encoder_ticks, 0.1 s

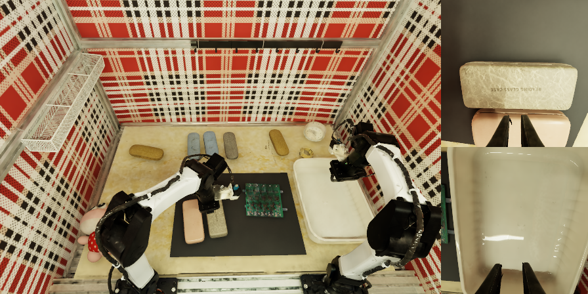R joints -13 92 86 -74 -2 -17, 314 -361 174, 16 2 -99, 9 -100 0, 20. L joints -37 96 72 -59 6 43, 247 92 98, 2 -17 -99, -99 -16 1, 14. Camera -128 80 895, 64 -3 -77, -2 -100 1
1906,3099,3021,1201,2020,1849,20,1624,3139,2864,1380,2117,2534,14

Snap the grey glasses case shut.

1906,3099,3021,1201,2020,1849,20,1606,3071,2820,1426,2113,2442,30
